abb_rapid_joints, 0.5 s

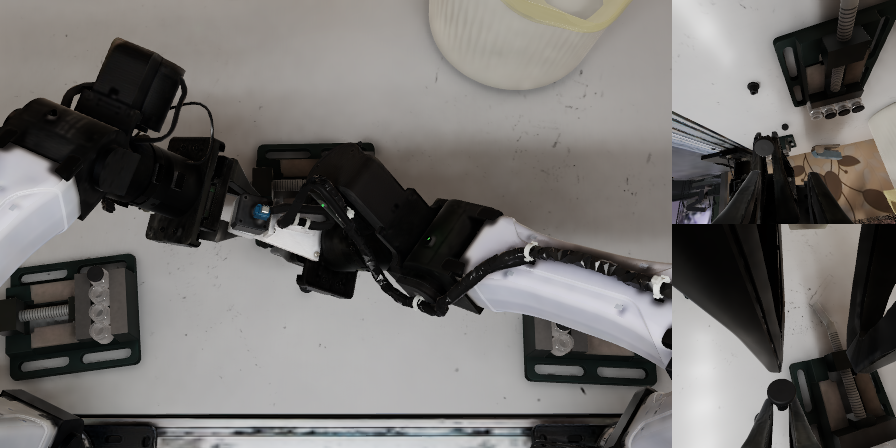R joints 55 94 53 -6 -13 -22, 215 64 104, 21 67 -71, 98 -19 11, 10. L joints -24 81 60 -51 31 -104, 234 102 148, 2 -58 -81, 96 -22 18, 32. Camera -34 3 878, 33 1 -94, 0 -100 -1
T_ROB_R: MoveAbsJ [54.9,94.1,53.4,-6.5,-12.6,-22.1], vmax, fine, tool0;
T_ROB_R: g_MoveTo 10.3;
T_ROB_L: MoveAbsJ [-24.2,81.5,59.8,-50.7,31.4,-103.5], vmax, fine, tool0;
T_ROB_L: g_MoveTo 32.2;

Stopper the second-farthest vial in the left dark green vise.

T_ROB_R: MoveAbsJ [54.5,92.7,53.6,-2.4,-11.7,-21.8], vmax, fine, tool0;
T_ROB_R: g_MoveTo 0.0;
T_ROB_L: MoveAbsJ [-24.8,82.6,59.2,-49.6,32.2,-104.5], vmax, fine, tool0;
T_ROB_L: g_MoveTo 33.2;
